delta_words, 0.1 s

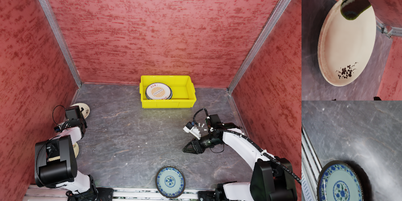R 206 757 308, -75 66 -8, 50 63 60, 27. L -389 789 500, -38 62 69, -30 -79 54, 31. Camera 883, 3 78 63, 100 -4 0

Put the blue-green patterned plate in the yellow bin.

R left 5 down 25 near 36 tipnear 6 ccw 4 tipleft 2 open 1 L right 0 tipaway 0 close 1
